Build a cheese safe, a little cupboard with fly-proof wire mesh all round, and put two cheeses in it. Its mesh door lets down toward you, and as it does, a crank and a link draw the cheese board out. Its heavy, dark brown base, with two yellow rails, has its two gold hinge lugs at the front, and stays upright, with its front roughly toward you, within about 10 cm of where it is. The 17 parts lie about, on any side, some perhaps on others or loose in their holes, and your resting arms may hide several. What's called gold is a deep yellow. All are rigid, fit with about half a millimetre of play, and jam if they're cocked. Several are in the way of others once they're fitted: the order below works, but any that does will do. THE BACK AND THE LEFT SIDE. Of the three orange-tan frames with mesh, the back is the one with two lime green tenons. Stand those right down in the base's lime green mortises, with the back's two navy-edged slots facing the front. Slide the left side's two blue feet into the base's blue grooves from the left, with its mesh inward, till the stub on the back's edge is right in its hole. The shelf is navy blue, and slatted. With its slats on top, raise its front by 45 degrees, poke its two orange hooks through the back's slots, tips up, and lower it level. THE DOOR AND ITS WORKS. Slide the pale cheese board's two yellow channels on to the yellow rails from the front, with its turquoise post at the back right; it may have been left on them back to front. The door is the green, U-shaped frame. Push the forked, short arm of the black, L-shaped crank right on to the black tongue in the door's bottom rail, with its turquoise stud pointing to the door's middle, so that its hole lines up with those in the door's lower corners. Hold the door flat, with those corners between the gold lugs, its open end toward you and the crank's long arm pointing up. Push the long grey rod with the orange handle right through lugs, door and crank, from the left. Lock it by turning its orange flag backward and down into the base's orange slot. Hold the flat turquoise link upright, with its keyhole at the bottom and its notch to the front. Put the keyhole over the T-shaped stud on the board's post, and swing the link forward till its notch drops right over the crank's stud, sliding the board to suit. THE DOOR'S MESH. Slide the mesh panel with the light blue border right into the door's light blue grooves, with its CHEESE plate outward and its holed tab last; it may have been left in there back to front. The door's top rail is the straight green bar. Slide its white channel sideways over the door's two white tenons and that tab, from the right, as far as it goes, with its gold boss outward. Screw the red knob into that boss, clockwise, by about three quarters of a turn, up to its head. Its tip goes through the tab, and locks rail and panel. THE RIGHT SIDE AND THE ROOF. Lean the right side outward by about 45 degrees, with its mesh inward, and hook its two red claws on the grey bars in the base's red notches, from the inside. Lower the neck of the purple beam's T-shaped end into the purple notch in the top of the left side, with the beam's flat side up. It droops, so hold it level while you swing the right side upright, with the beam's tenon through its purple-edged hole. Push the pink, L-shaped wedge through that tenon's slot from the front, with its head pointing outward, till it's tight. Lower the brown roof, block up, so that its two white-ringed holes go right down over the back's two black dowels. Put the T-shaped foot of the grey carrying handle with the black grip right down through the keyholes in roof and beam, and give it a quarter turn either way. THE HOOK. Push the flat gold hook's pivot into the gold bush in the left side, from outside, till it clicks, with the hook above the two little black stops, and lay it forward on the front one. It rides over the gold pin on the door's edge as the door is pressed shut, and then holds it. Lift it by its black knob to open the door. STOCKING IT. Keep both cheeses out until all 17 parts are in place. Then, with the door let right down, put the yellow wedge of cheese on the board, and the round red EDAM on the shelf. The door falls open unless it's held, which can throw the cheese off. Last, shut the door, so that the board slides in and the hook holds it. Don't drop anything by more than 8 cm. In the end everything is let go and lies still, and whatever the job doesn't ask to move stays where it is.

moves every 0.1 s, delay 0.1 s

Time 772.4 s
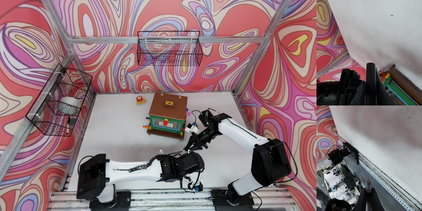C551 R534686328429563469566575501008 L543682316554567550425565493015

L500499500501500501486
L500499500501500501486
hold
hold
